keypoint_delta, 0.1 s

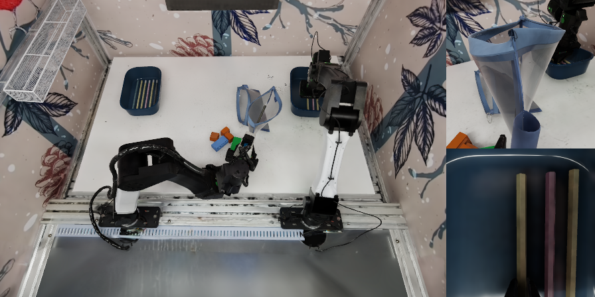R 349 865 723, 7 93 35, 99 -3 -12, 6. L 71 745 429, 36 12 93, 92 10 -37, 14. Camera 882, -2 88 47, 100 2 0

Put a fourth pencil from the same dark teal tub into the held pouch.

R500497498505500498494500499 L500500500487499505513502495
